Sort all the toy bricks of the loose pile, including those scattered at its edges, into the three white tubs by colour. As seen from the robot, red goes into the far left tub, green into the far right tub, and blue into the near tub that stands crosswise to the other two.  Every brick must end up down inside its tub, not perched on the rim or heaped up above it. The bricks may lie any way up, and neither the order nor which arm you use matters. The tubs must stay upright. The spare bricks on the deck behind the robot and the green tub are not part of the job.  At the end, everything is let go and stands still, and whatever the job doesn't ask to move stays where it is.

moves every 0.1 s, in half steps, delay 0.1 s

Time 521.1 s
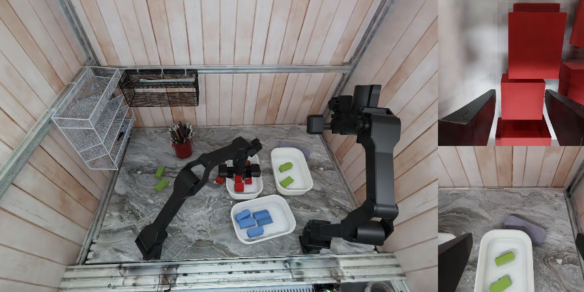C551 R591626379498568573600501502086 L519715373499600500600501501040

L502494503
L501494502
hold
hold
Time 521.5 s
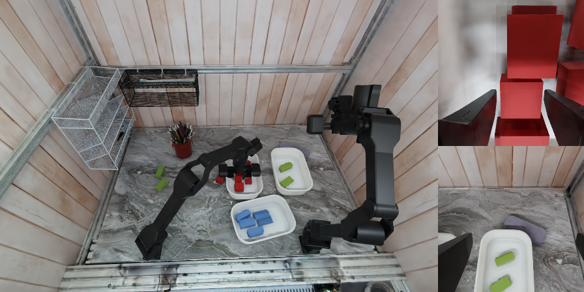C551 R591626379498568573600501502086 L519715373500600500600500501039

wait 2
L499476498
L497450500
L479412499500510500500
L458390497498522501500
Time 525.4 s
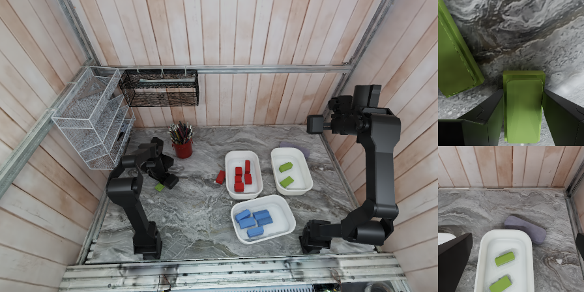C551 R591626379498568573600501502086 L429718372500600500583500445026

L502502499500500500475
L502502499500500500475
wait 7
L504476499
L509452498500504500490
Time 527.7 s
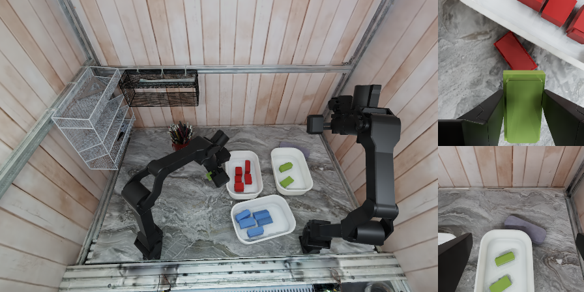C551 R591626379498568573600501502086 L497693372518596523550512414026

L640468502513506477490
L640468502512504476490
L637466501509502476490
L636466500509502476490
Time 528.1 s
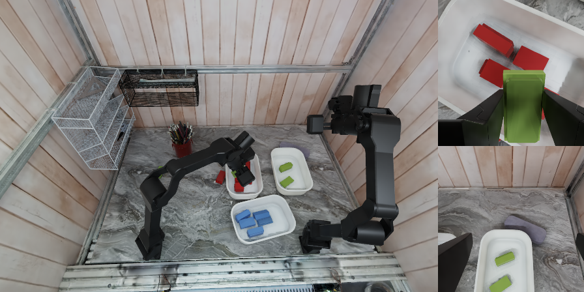C551 R591626379498568573600501502086 L524688372532590530548511413026

L637466501506502475490
L638466500505502476490
L637478501503500478490
L637492501501500479490
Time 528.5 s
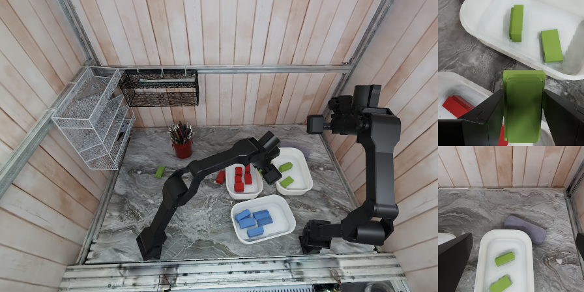C551 R591626379498568573600501502086 L552683373547582532549507413026

L626530500505500476490
L614556501508500471490
L577584502502500483490
L541594501494498499490
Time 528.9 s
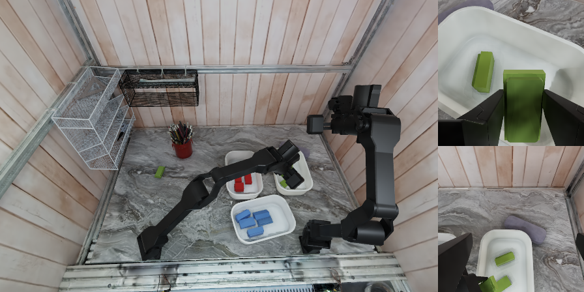C551 R591626379498568573600501502086 L576692372559573535549502413026

L515566503
L507542502
L503516500502500499515
L502506499502500499515
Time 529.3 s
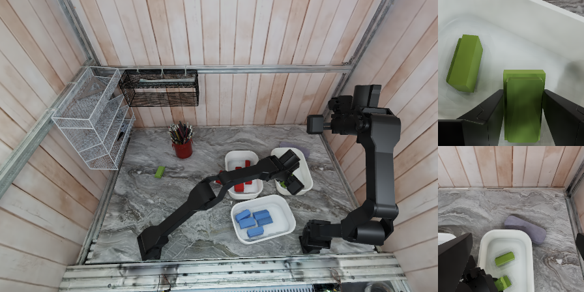C551 R591626379498568573600501502086 L579705372557575533551500414026

L502500499500500500515
L503496500
L501494502
L502496499
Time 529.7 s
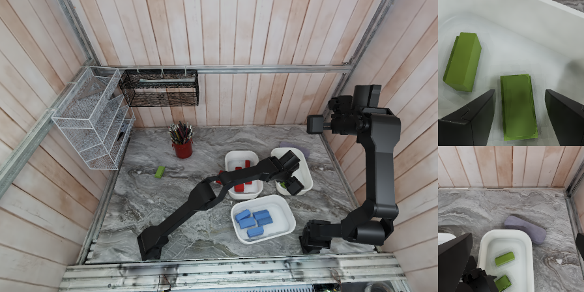C551 R591626379498568573600501502086 L579706372557575533550500414041

L502496499
hold
hold
hold
hold
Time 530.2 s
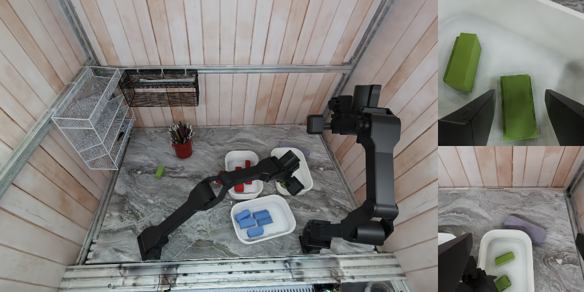C551 R591626379498568573600501502086 L579705372557575533550500414041

L483480491
L464458479
L432434467500502503500
L406420459499504506500
L384426457499504508500
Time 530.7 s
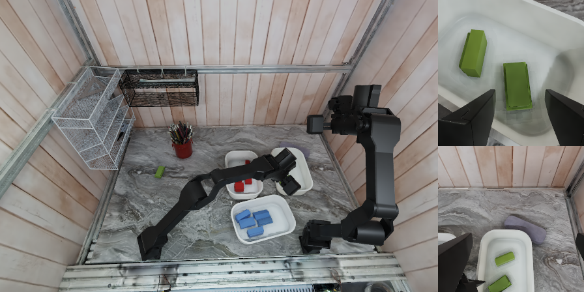C551 R591626379498568573600501502086 L570695368557575533550500413041

L375440462498502511500
L366464469497500512505
L358480475497498512505
L354504483495494514500
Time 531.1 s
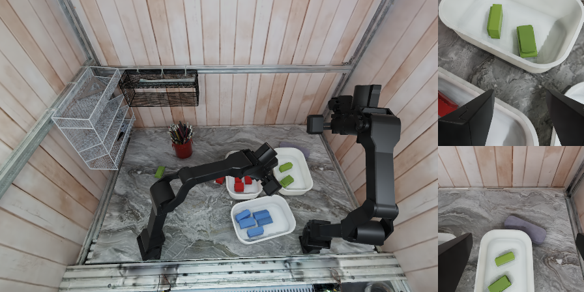C551 R591626379498568573600501502086 L544683361552579532549503413044

L354516490495490514500
L355528495493488513500
L354532496493488513500
L355536495493484513500
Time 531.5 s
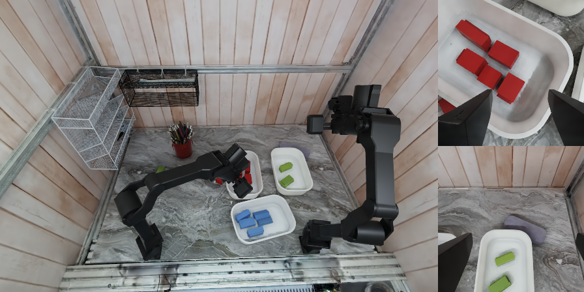C551 R591626379498568573600501502086 L515686359542585532554504416046

L355536495493480513500
L354534500490474513500
L354532503490470510500
L357532513489464508500
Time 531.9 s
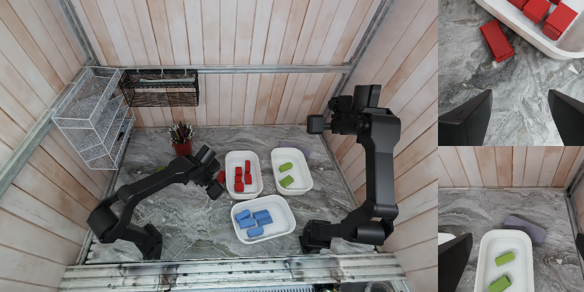C551 R591626379498568573600501502086 L485692359530590532566505425046

L357534523488458507500
L361530538489454506500
L364530549488452504500
L372528563490454503500
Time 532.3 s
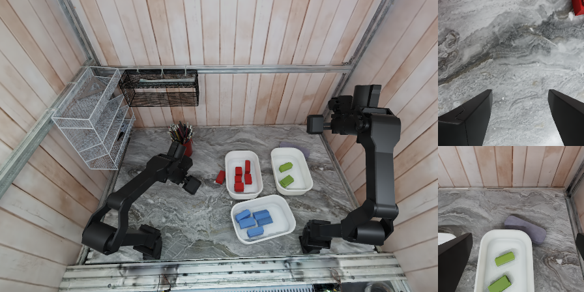C551 R591626379498568573600501502086 L457698364516593532585503448046

L376526572488456501500
L384524586491462502500
L390522594493468500500
L420516576496478498500
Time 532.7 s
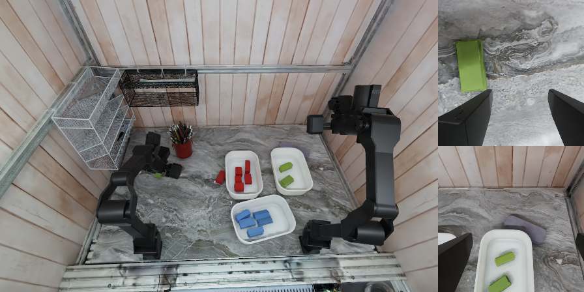C551 R591626379498568573600501502086 L432703379506596528597501474046

L444510558497486500500
L475506529
L492502509
hold
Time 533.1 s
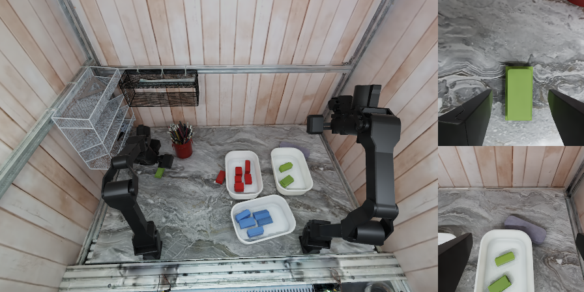C551 R591626379498568573600501502086 L422705389504596527598501483046

hold
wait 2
L501516504
L502532509500500497500
L503548513
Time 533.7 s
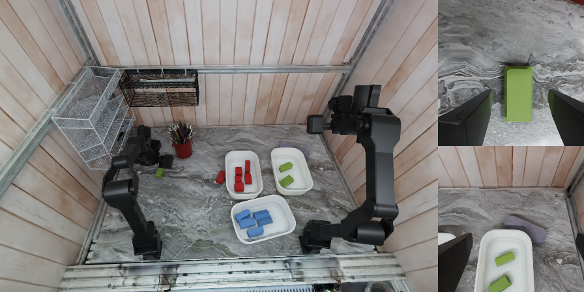C551 R591626379498568573600501502086 L423707389504596527598501482046

L505556516
L503542513
L503528508
L501512504500502500460
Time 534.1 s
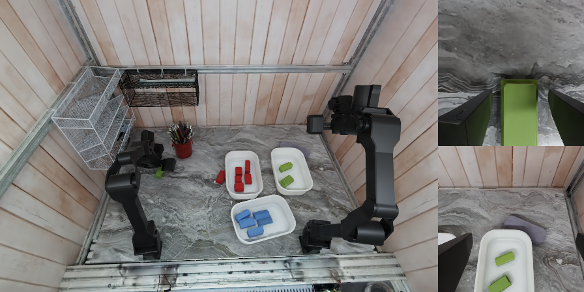C551 R591626379498568573600501502086 L423716392505596527598500482046

L500508500500502500460
L498502501500500500469
L500502500500500500475
L500500500500500500475
